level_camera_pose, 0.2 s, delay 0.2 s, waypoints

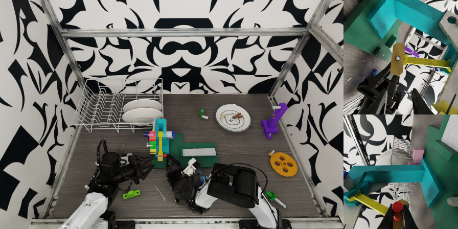R -1 794 395, -30 4 95, 0 100 -4, 12. L -76 760 355, 79 32 52, -2 -84 54, 33. Camera 887, 1 78 63, 100 -1 0
R500698349470504595500600496012 L481690339579532552498416554033

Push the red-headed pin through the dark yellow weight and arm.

R499701358470504595501600496000 L475690335573542554517412545033
